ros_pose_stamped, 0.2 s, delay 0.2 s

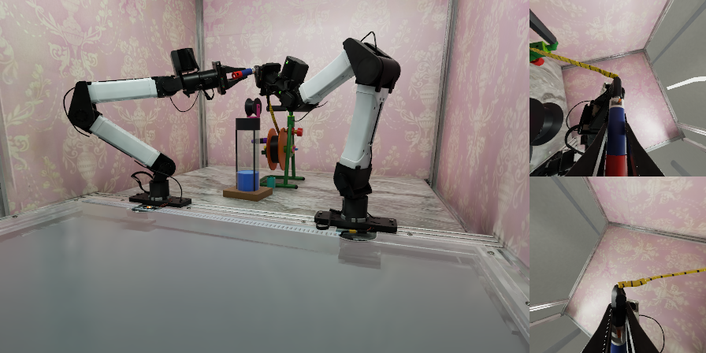R 226 54 431, 51 73 46, 41 27 -87, 16. L 176 87 416, 59 -78 21, -29 5 96, 22. Camera -796 -343 273, 92 33 -19, 34 -94 0
right_pose: {position: {x: 0.2264, y: 0.0544, z: 0.4313}, orientation: {x: -0.508, y: 0.109, z: -0.329, w: 0.789}}
right_gripper: {position: 0.0156}
left_pose: {position: {x: 0.1758, y: 0.0869, z: 0.4161}, orientation: {x: 0.611, y: 0.139, z: 0.320, w: 0.710}}
left_gripper: {position: 0.0218}

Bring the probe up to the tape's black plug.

right_pose: {position: {x: 0.2263, y: 0.0545, z: 0.4312}, orientation: {x: -0.508, y: 0.109, z: -0.329, w: 0.789}}
right_gripper: {position: 0.0277}
left_pose: {position: {x: 0.1751, y: 0.0864, z: 0.4155}, orientation: {x: 0.613, y: 0.137, z: 0.321, w: 0.709}}
left_gripper: {position: 0.0003}
